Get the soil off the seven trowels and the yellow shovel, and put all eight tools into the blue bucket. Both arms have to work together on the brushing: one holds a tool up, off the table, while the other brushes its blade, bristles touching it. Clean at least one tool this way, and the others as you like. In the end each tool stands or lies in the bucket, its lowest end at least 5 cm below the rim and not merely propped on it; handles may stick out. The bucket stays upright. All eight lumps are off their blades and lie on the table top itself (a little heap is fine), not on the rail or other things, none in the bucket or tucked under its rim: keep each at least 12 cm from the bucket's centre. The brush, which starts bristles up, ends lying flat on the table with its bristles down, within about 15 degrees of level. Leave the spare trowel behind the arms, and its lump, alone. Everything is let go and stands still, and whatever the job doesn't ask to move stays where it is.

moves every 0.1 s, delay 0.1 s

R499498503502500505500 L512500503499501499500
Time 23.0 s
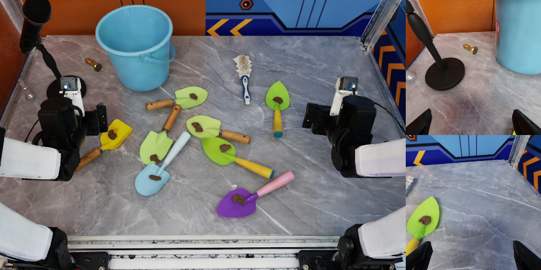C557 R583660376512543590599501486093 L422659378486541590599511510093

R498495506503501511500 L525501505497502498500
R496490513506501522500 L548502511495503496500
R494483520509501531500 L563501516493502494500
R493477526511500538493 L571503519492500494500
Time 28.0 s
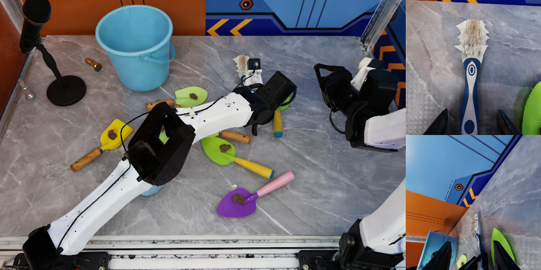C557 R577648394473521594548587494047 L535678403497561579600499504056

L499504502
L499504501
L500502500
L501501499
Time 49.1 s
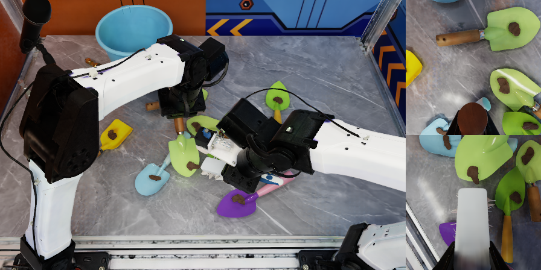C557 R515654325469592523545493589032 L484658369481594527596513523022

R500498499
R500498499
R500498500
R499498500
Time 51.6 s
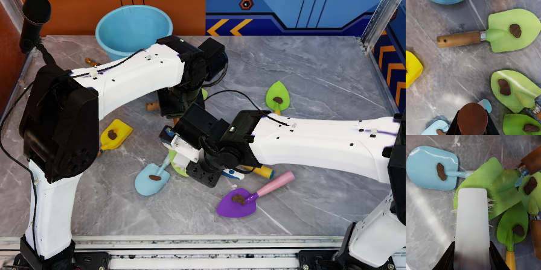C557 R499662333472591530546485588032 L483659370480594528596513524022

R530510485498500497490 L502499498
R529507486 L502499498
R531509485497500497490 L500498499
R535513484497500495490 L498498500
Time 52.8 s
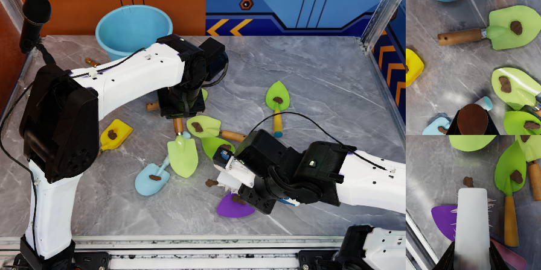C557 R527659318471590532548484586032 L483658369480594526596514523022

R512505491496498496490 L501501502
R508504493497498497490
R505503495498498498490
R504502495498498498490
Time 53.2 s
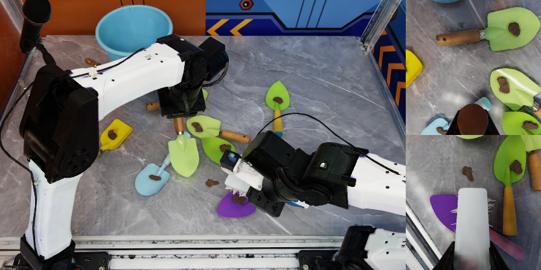C557 R529660317474592531547484587032 L484658369481594527596513523022

R503501496
R502500497
hold
hold
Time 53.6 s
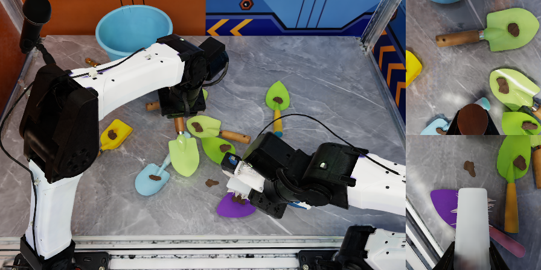C557 R530660316476593529545485588032 L484658369481594527596513523022

hold
hold
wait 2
L499490503499499500490
L498479507499498500490
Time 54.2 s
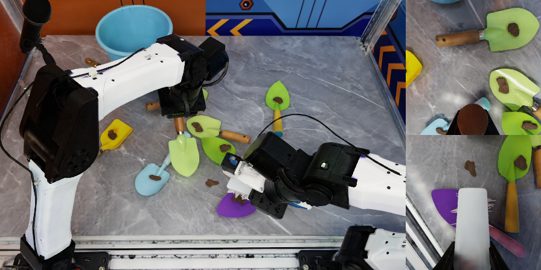C557 R530660316475593529545485588032 L484658369481594527596513523022

L492456519503503501490
L485443527505508504490
L476440531508515509490
L470438533510521513490
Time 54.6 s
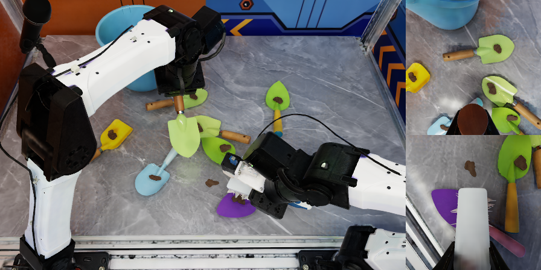C557 R530660316475592529545485588032 L483637379487592537598506519022

L470440534513525519490
L473435536517528521490
L478429539522529523490
L482426542525529525490
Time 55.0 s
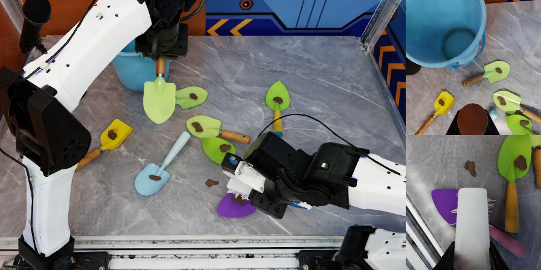C557 R530660316475592529545485588032 L475619389485583553598520496022

L487422550530526525490
L491417558534524524490
L499427567536519520490
L505437573538516516490
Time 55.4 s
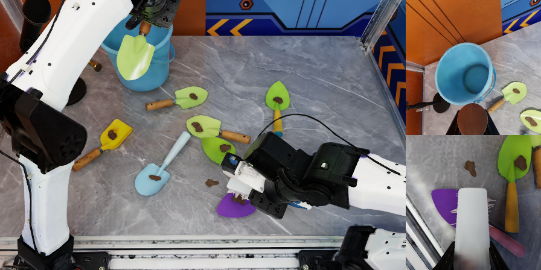C557 R530660316475592529545485588032 L472598403487563577588543480022

L507465572532510510490
L507490569526506504490
L499526559515501496490
L493551551506499488490
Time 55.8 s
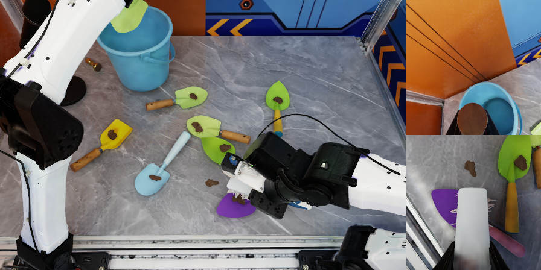C557 R530660316475592529545485588032 L471592421490542590583553485022

L487568539499496481490
L485571532496493476490
L485574528494491472490
L486577526492489470490
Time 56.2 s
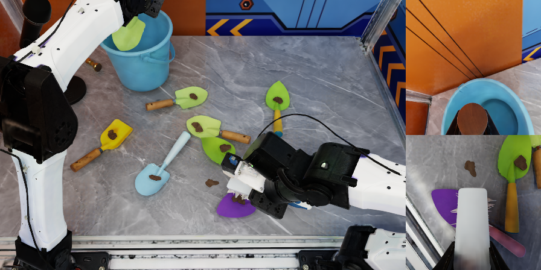C557 R530660316475592529545485588032 L462615428489551585591540487022

L486579524491488470490
L486578522490487471490
L491565518492489476490
L495552515494490479490
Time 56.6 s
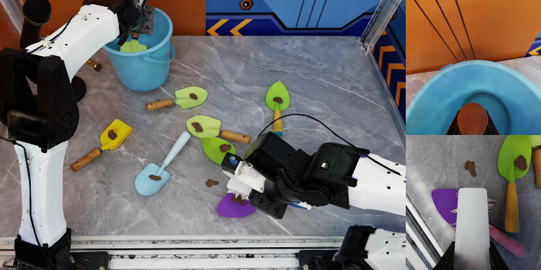C557 R530660316475592529545485588032 L455638433492564576599517497022

L501535512497493484490
L503525510499495488490
L504516509501497492490
L504511509502498494490
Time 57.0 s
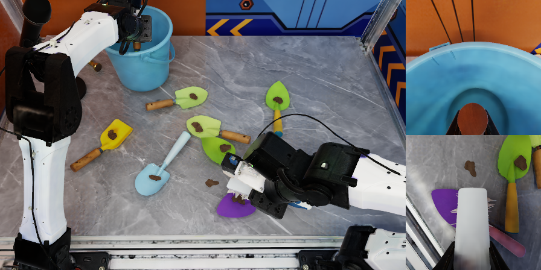C557 R530660316475592529545485588032 L454645434494568573600506502022

L503510509502498495490
L502510509502499496490
L502510508502499497490
L502510509502499497490
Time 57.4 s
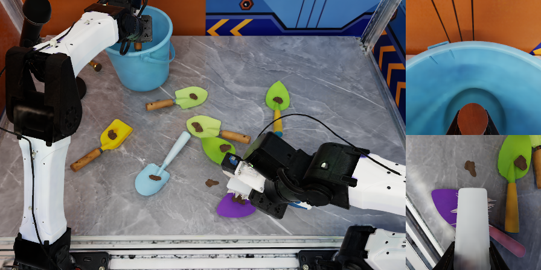C557 R530660316475592529545485588032 L454645434495568573600505502022

L501510507
L501509504
L500504502
L501504500
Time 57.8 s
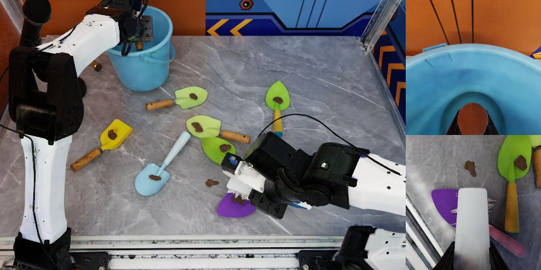C557 R530660316475592529545485588032 L454646436496566575600502503022

L500505499
L500505498
L500505498
L500505498
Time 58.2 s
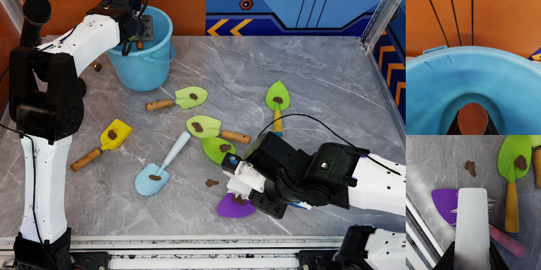C557 R530660316475592529545485588032 L454646436496566575600502503022

L500505498
L500504498
L500504498
L500504498
L500504498
L500504498
L500504498
L500504498498500500517
L500504498498500500517
L500503498498500501515
L500497500
L500490502
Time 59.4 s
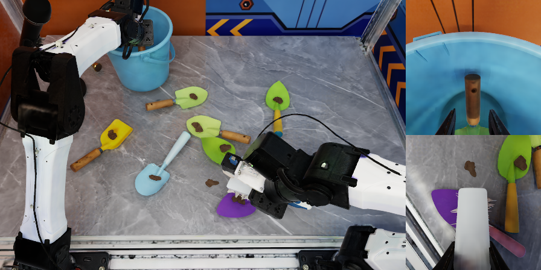C557 R530660316475592529545485588032 L454650435496569572600503503038

L501488503503500499500
L501487503503500499500
L501488503503500499500
L501481500503500499500
L501475497503500499500
L501458486503501499500
L502441476503502500500
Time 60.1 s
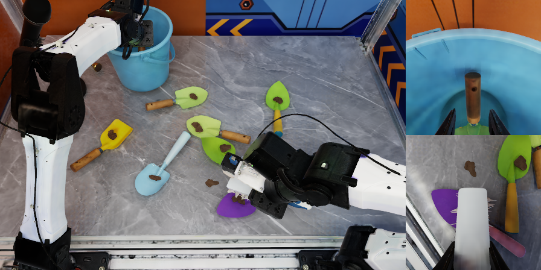C557 R530660316475592529545485588032 L454650434495570571600503503038

L502433457504513500500
L501435442504523501500
L502455430504534504500
L504470432506540505500
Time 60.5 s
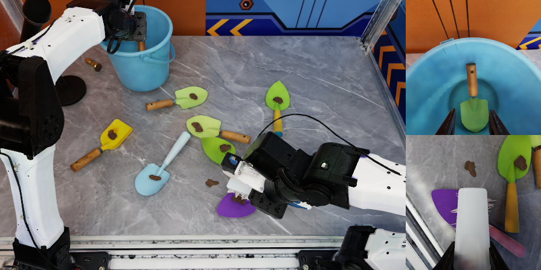C557 R530660316475592529545485588032 L454631418507568573599503488038

L507492432507541508505
L513504430508541509505
L522519435507537510508
L525527443506533510506
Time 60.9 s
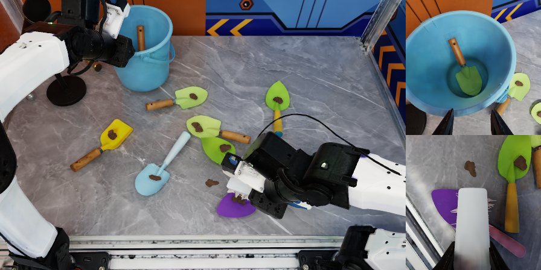C557 R530660316475592529545485588032 L454635394527570566589509455045

L526538463505534509509
L528548477503538508507
L526553495503541505505
L526560505502544501500
